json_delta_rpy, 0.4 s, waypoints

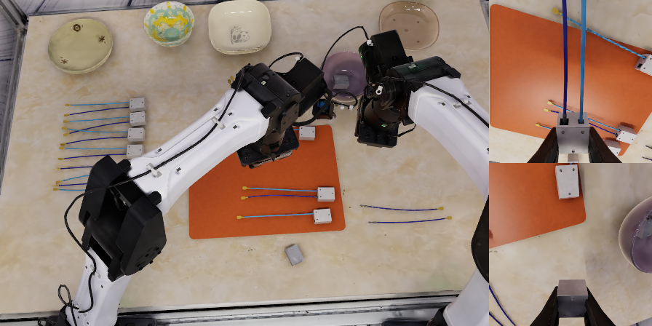R 381 -192 90, 20 3 -98, 97 -16 19, 24. L 320 10 106, 9 5 -99, 34 -94 -2, 24. Camera 6 12 853, 37 4 -93, 1 -100 -4

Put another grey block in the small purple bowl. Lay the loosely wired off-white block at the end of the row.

{"right": {"position": {"x": 62.6, "y": 2.3, "z": 16.0}, "rotation": {"roll": 1.2, "pitch": -5.9, "yaw": 3.0}, "grip": 0.00}, "left": {"position": {"x": 5.1, "y": 4.6, "z": 20.3}, "rotation": {"roll": 1.4, "pitch": -7.3, "yaw": -10.9}, "grip": 0.00}}
